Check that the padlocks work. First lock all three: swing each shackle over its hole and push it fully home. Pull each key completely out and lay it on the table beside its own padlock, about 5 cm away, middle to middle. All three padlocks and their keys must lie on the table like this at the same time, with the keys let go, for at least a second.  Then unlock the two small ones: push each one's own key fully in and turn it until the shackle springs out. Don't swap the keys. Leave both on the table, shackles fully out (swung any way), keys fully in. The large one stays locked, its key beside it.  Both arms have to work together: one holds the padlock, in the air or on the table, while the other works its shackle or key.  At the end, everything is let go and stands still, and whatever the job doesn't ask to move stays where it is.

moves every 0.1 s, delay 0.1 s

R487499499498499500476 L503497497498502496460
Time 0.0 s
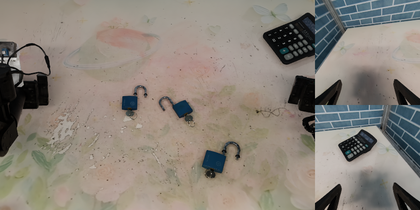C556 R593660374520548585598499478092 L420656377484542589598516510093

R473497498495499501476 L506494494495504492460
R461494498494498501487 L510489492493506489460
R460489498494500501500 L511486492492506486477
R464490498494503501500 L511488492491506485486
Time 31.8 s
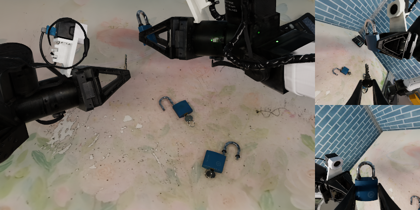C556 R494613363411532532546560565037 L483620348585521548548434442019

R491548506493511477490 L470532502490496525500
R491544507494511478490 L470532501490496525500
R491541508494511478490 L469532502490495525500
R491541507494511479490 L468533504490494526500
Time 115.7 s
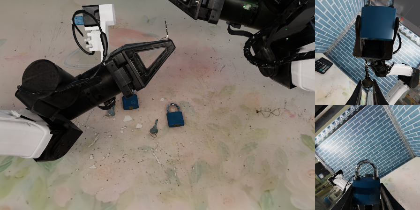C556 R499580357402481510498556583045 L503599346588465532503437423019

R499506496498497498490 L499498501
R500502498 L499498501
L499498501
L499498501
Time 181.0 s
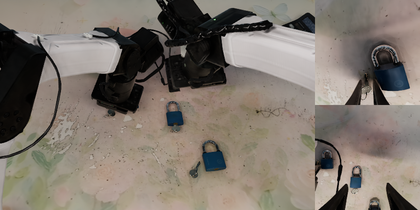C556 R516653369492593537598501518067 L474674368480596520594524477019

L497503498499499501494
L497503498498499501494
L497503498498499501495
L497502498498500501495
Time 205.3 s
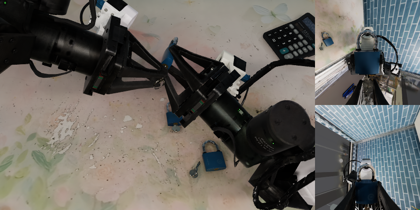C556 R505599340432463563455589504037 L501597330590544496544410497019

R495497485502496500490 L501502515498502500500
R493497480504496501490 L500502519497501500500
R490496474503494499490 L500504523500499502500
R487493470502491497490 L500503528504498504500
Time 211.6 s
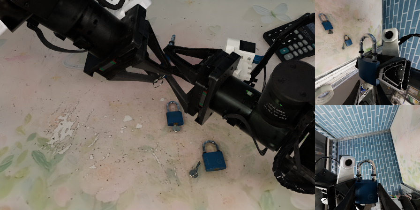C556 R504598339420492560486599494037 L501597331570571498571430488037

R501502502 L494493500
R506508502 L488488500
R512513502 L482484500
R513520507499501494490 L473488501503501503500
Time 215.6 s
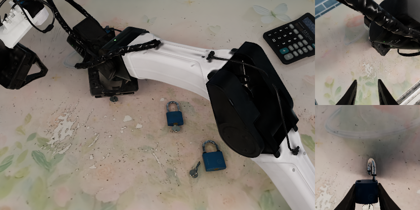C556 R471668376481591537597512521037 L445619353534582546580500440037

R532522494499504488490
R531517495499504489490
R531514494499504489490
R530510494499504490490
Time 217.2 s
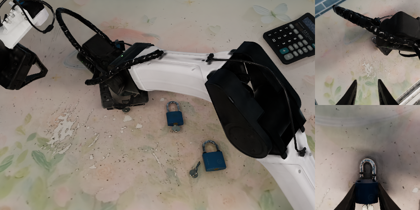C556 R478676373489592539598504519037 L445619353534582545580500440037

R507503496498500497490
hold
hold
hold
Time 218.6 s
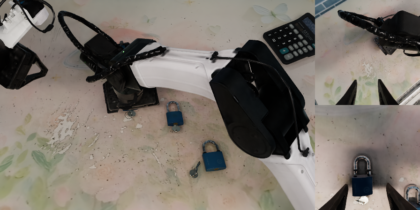C556 R483673370495594535598498518068 L446619353534582545580500440037

R522445473501500503500
R527456468
R525468471
R513487481
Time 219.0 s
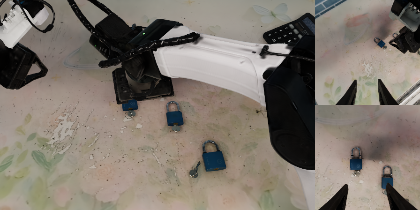C556 R491654364493593537598501518068 L446619353534582545580500440037

R504500488
R496506494
R495507496
R494506496
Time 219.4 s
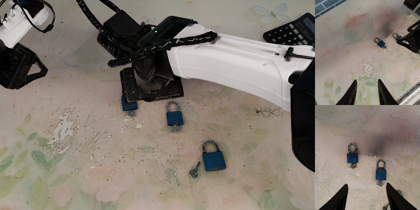C556 R495652361493593536598500517068 L446619353534582545580500440037

R495506497
R495505497
R496504499
R497503501
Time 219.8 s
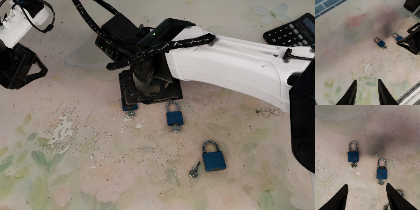C556 R494652359493593536598500518068 L446619353534582545580500440037

R497503502
R498503502
R498503501
R499503501
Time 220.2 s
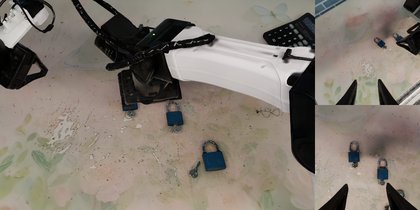C556 R494652360493593536598501517068 L446619353534582545580500440037

R499503501
R500503500
hold
hold
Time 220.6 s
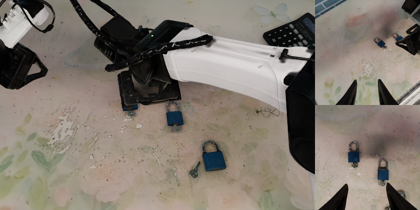C556 R493653360493593536598501517068 L446619353534582545580500440037

hold
hold
hold
hold
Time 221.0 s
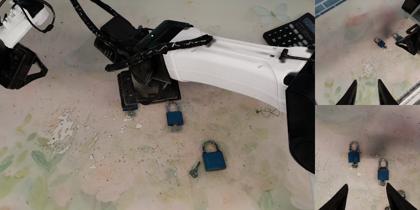C556 R493653360493593536598501517068 L446619353534582545580500440037

hold
hold
hold
hold
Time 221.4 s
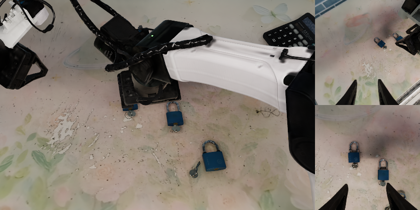C556 R493653360493593536598501517068 L446619353534582545580500440037

hold
hold
hold
hold
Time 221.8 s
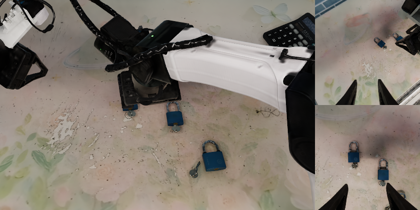C556 R493653360493593536598501517068 L446619353534582545580500440037

done
